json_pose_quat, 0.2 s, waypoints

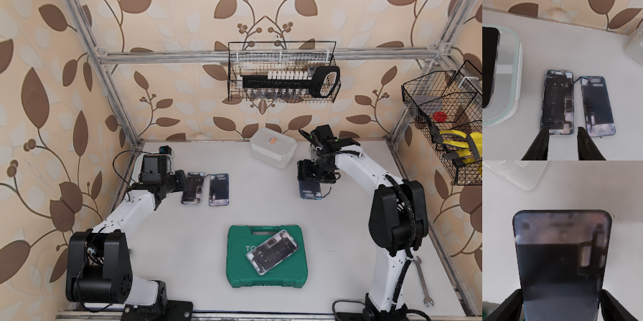R 428 -156 114, 29 16 -94, 4 -99 -16, 77. L 384 298 146, 73 -9 -68, 6 -98 19, 26. Camera -176 18 893, 66 7 -75, 7 -100 -4
{"right": {"position": [0.428, -0.156, 0.114], "rotation": [0.082, -0.986, -0.010, -0.147], "gripper": 0.077}, "left": {"position": [0.384, 0.298, 0.146], "rotation": [0.076, 0.915, 0.066, 0.391], "gripper": 0.026}}

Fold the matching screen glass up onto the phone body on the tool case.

{"right": {"position": [0.374, -0.119, 0.181], "rotation": [0.242, -0.939, 0.009, -0.243], "gripper": 0.055}, "left": {"position": [0.353, 0.235, 0.170], "rotation": [0.151, 0.880, 0.075, 0.444]}}
